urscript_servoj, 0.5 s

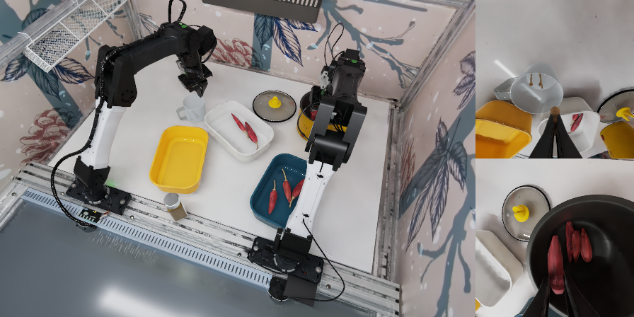R joints -2 123 111 -61 -17 -12, 485 -269 128, 28 29 -92, 26 -94 -22, 21. L joints -21 131 124 -77 2 -74, 436 135 114, 8 -6 -100, 80 -59 10, 4. Camera -252 -246 842, 53 18 -83, 33 -94 0
servoj([-0.0280, 2.1506, 1.9365, -1.0671, -0.2961, -0.2140]) # right
rq_move(197) # right
servoj([-0.3679, 2.2868, 2.1620, -1.3491, 0.0330, -1.2910]) # left
rq_move(245) # left

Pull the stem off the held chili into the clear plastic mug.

servoj([-0.0395, 2.1464, 1.8129, -0.8487, -0.2582, -0.2382]) # right
rq_move(203) # right
servoj([-0.3499, 2.3198, 1.9500, -1.2273, 0.0082, -1.2651]) # left
rq_move(251) # left
